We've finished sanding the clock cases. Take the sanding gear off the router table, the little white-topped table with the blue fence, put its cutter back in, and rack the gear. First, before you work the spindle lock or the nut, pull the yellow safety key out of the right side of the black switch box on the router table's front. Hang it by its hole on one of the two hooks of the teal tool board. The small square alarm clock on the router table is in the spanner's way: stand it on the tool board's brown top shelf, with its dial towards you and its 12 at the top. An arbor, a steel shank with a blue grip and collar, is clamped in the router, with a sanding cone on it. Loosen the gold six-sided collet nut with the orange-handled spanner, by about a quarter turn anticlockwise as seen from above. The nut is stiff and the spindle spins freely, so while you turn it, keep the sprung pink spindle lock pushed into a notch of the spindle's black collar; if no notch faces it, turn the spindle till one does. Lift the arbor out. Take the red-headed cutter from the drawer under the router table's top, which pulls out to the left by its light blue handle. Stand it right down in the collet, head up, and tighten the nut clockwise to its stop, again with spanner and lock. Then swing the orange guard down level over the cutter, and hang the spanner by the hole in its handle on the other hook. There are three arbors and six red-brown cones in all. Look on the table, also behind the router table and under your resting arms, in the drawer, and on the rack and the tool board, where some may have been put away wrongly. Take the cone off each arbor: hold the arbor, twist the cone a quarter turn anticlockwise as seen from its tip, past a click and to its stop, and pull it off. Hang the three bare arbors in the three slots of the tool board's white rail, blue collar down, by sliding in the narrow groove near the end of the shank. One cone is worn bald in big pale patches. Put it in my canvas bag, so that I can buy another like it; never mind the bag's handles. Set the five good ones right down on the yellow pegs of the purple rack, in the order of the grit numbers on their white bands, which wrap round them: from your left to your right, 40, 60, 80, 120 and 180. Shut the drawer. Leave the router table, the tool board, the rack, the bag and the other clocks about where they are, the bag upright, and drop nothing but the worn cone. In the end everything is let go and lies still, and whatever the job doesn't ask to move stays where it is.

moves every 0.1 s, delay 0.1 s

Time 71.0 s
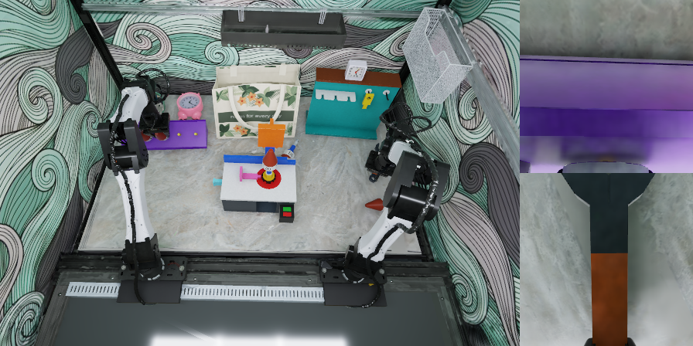C560 R609726387514594530591500458018 L410724423503600506600496508044

L501500501
L500500500
hold
hold
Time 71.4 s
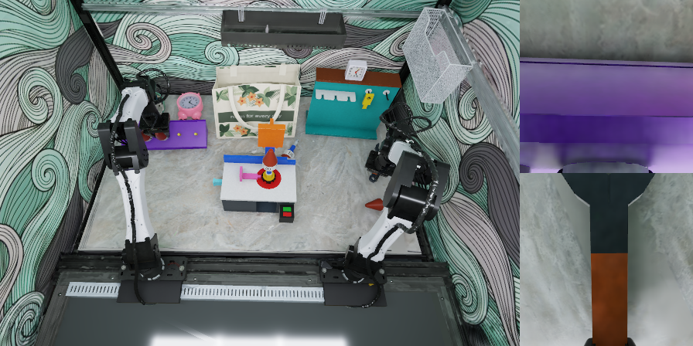C560 R609726387514594530591500458018 L410724423503600506600496508044

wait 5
L500500500500500500514
L500500500500500500514
L500500500500500500513
hold
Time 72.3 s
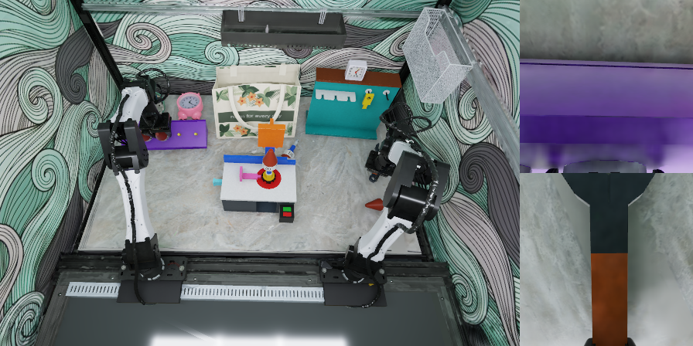C560 R609726387514594530591500458018 L410724423503600507600496508056

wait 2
L501482490
L501463482
L501449478500501499500
L501436476
L508435474505511501500
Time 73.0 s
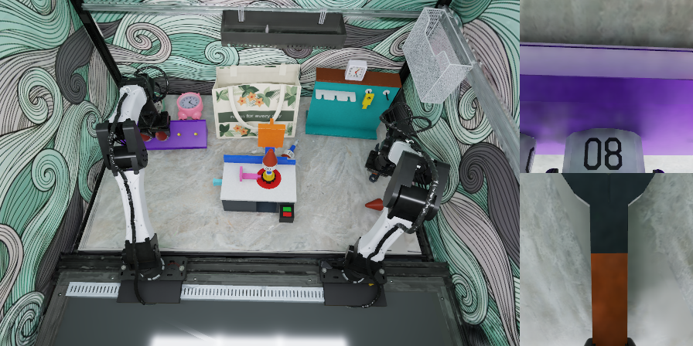C560 R609726387514594530591500458018 L410718420503600506600496508056

L514441471507520502500
L529456458507533497500
L542467451507543492500
L556484446508552485500
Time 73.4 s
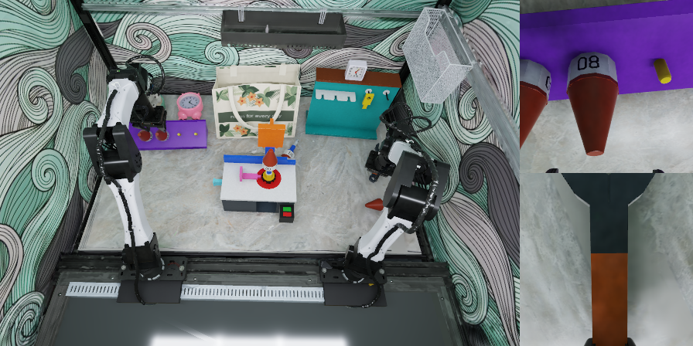C560 R609726387514594530591500458018 L413702411505599510599497490056

L564494446511557480500
L568502446514559476505
L570504448517559473505
L571504450522558470500
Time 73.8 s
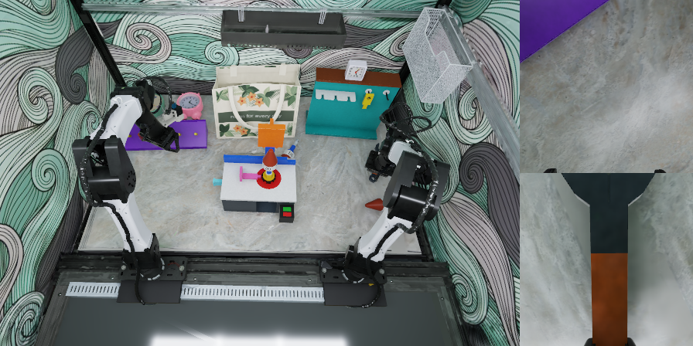C560 R609726387514594530591500458018 L430703392526596506580482442059

L571504450526557468500
L568504452528553467500
L564503457529550467500
L554502469528542470500
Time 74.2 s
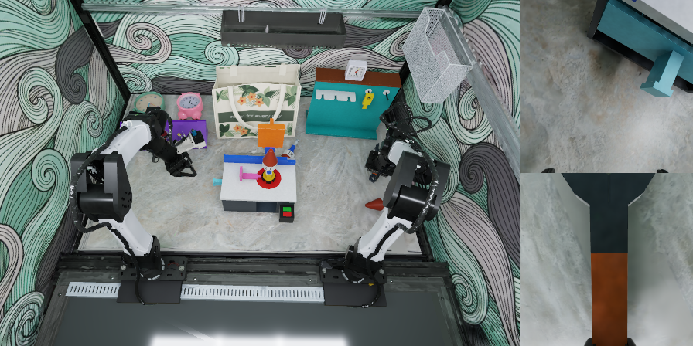C560 R609726387514594530591500458018 L448709375553585501534480408061

L545502477525534474500
L535506488517521481500
L529510495510512487500
L526512500506506491500
